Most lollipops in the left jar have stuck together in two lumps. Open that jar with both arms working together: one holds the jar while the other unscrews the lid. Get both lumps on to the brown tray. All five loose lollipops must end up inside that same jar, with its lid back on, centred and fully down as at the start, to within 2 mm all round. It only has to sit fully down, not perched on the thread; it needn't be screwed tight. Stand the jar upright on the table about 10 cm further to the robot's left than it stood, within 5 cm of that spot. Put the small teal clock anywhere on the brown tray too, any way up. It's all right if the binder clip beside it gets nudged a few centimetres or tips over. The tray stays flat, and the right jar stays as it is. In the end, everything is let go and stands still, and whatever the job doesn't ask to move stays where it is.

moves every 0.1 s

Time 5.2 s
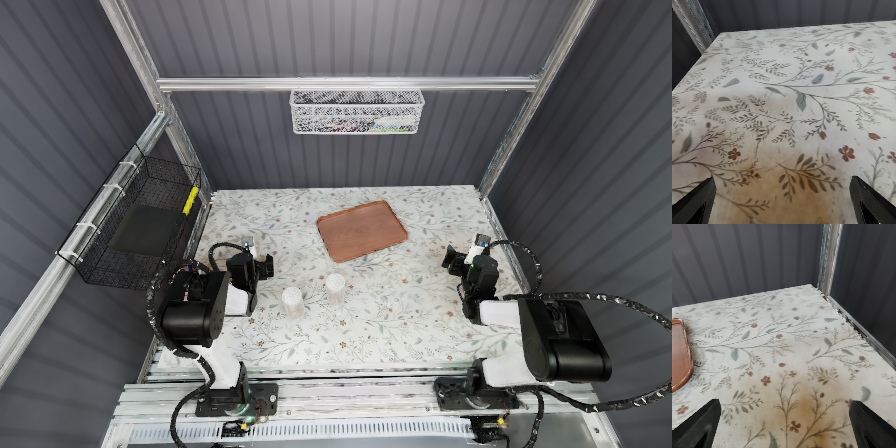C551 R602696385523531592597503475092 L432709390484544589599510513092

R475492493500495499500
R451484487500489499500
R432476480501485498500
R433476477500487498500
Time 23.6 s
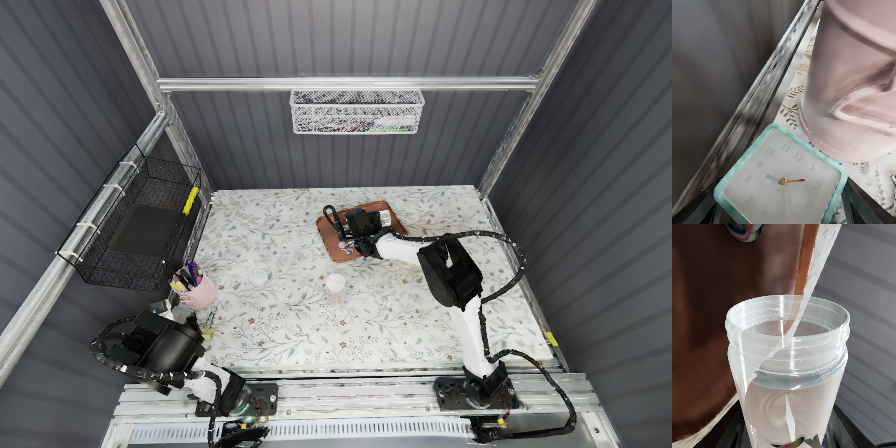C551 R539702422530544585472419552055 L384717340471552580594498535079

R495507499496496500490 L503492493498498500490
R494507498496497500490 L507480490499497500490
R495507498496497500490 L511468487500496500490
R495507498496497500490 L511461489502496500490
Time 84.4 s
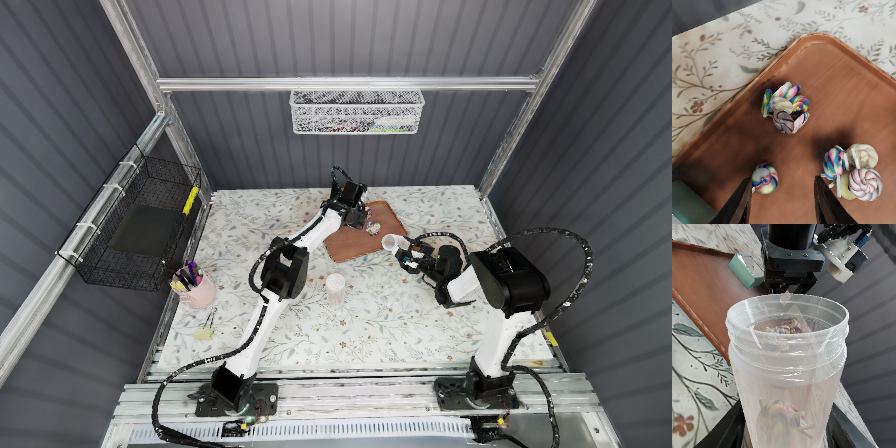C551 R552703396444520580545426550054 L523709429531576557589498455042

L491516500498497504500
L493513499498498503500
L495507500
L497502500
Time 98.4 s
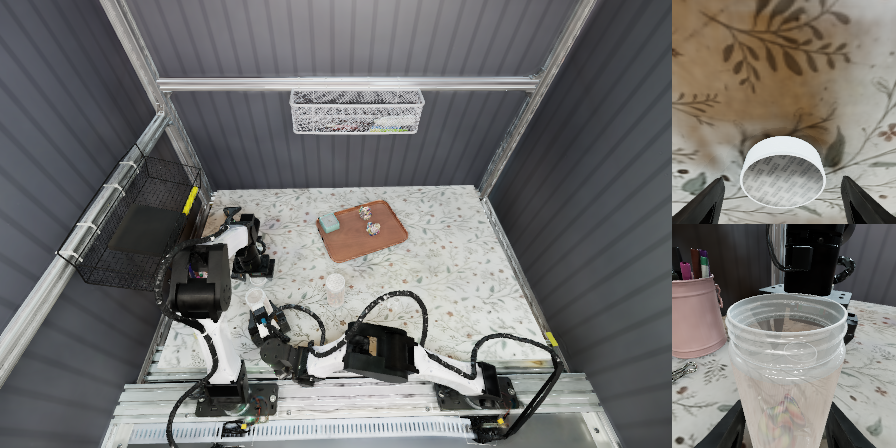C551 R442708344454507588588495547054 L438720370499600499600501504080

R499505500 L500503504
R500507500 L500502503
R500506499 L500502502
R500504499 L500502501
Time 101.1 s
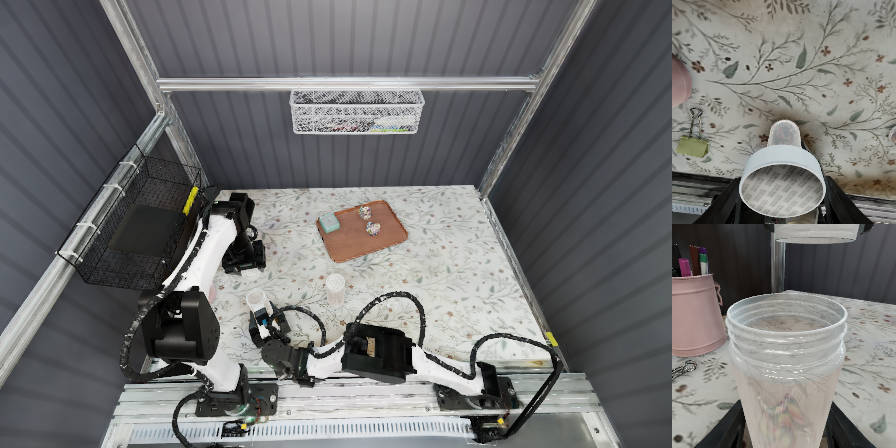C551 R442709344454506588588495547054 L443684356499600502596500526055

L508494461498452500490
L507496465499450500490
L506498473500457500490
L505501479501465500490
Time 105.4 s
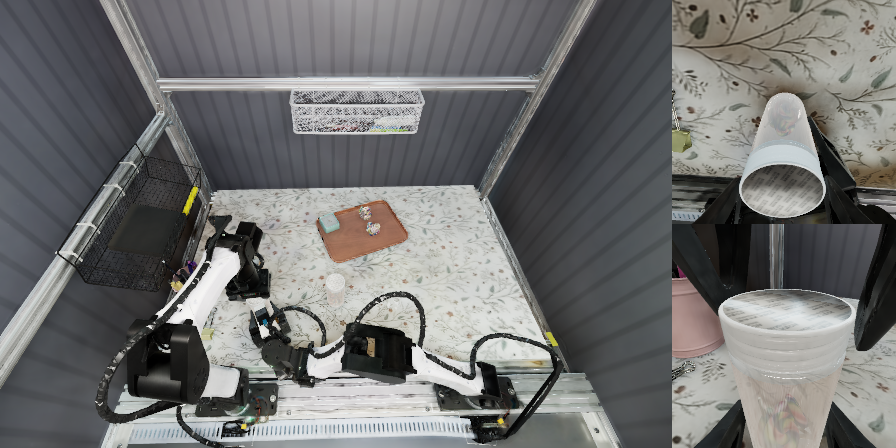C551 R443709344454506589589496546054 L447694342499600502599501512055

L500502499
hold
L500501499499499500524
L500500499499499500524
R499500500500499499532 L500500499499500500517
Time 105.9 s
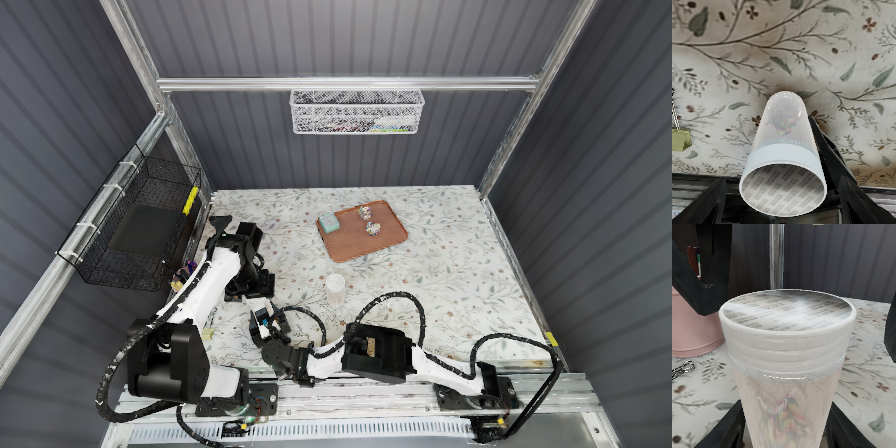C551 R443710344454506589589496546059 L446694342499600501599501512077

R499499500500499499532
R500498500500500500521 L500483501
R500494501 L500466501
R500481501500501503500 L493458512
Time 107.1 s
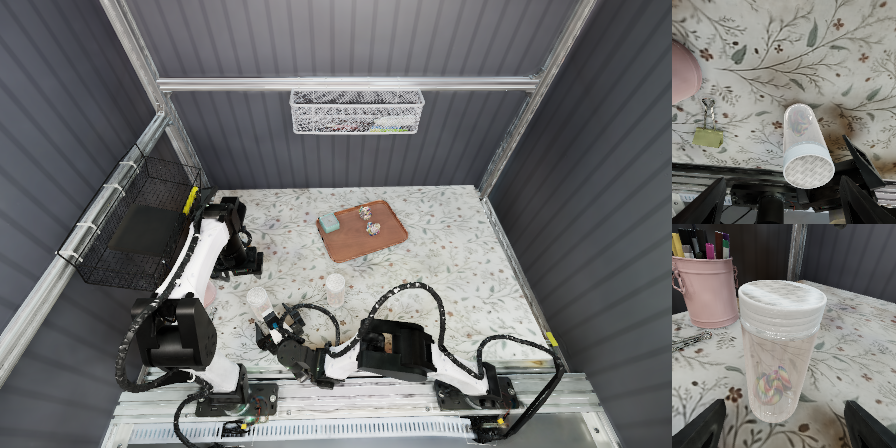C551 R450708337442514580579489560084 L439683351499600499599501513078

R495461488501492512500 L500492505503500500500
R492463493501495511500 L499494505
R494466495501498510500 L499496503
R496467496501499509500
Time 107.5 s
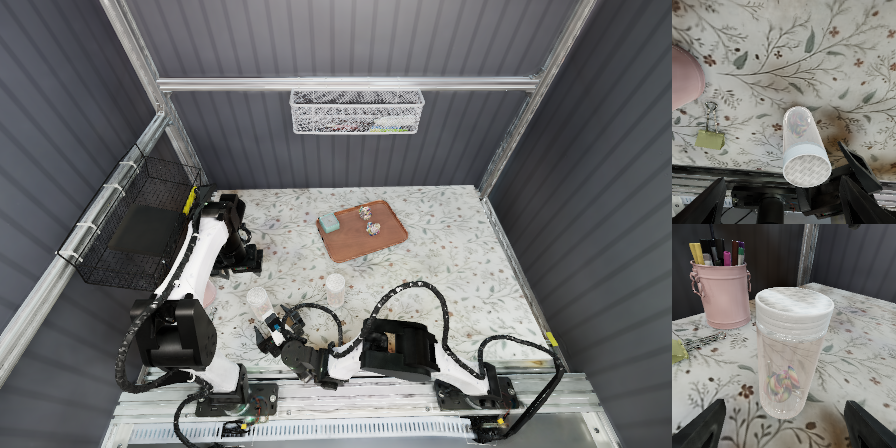C551 R449707336437513577576490564084 L439681352499600501599501512078

R496466497501499509500
R497469498501499509500
R498478499501500507500
R500492500
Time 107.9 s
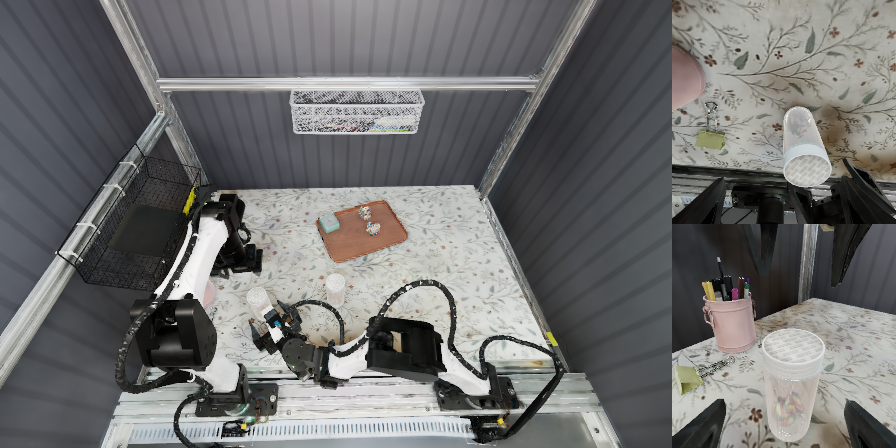C551 R448697335436507577577497564084 L439681353499600501599501513078

R500503500
R500506500
R500506500
R500506500
R500506500
R500506500
R500506500
R500506500
R500506500
R500506500
R500505501
R500505501
R500505501
R500504501
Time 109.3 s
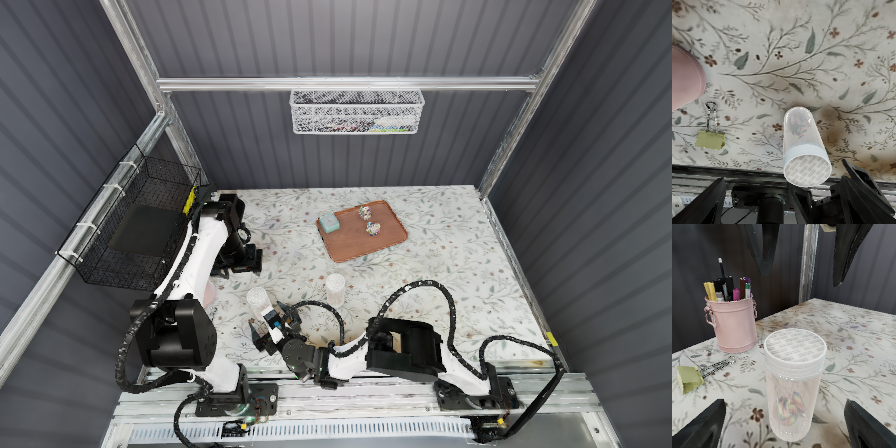C551 R448698335436507577576496564084 L439681353499600501599501513078

R500502501
hold
hold
hold
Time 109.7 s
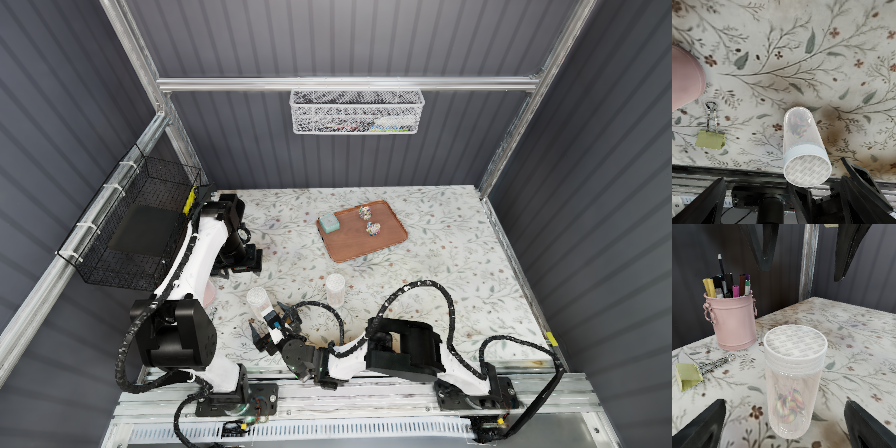C551 R448699335436507577576496564084 L439681353499600501599501513078

hold
hold
hold
hold
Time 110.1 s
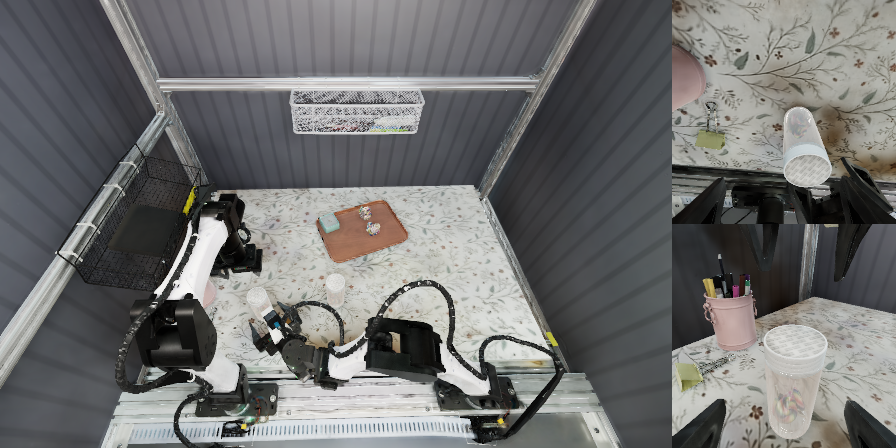C551 R448699335436507577576496564084 L439681353499600501599501513078

done
